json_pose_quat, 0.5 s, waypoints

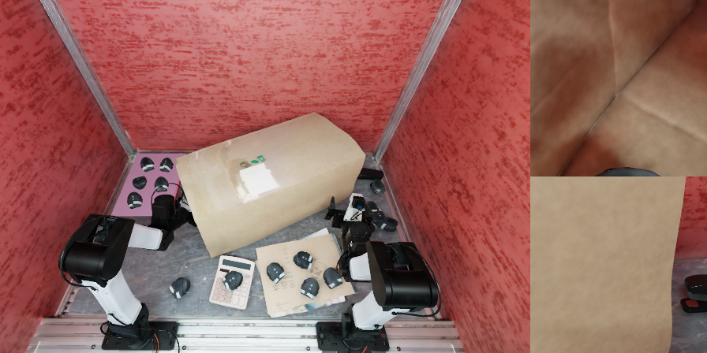R 375 -333 142, 99 -13 -5, -13 -99 -2, 91. L 417 181 68, 78 -48 -41, -52 -85 2, 54. Camera -122 -45 878, 64 -1 -77, 0 -100 1
{"right": {"position": [0.375, -0.333, 0.142], "rotation": [0.036, 0.721, -0.054, 0.690], "gripper": 0.091}, "left": {"position": [0.417, 0.181, 0.068], "rotation": [0.154, 0.808, -0.221, 0.523], "gripper": 0.054}}

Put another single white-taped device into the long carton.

{"left": {"position": [0.465, 0.108, 0.045], "rotation": [0.166, 0.817, -0.262, 0.486], "gripper": 0.015}}
